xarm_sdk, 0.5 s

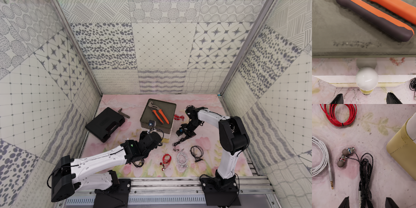R 268 -118 62, -30 49 -82, 86 52 0, 42. L 239 78 191, 79 -20 -58, -26 -96 -2, 50. Camera -101 57 878, 64 0 -77, -1 -100 0
right.set_servo_cartesian([267.7, -118.3, 61.8, -179.9, -34.8, 121.1])
right.set_gripper_position(381)
left.set_servo_cartesian([239.0, 78.1, 190.7, -178.4, -54.5, -16.5])
left.set_gripper_position(459)

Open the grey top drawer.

right.set_gripper_position(373)
left.set_servo_cartesian([261.6, 66.9, 175.4, -179.6, -55.5, -16.7])
left.set_gripper_position(460)
